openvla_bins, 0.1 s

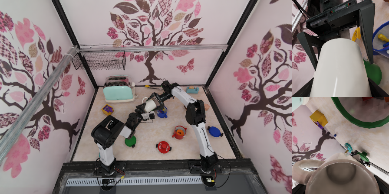R 43 59 912, -84 51 16, 54 83 15, 94. L 6 84 901, 53 -61 59, 37 79 48, 75. Camera 879, -1 -65 -76

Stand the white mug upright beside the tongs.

128 128 128 127 128 128 251 128 128 128 128 128 128 90
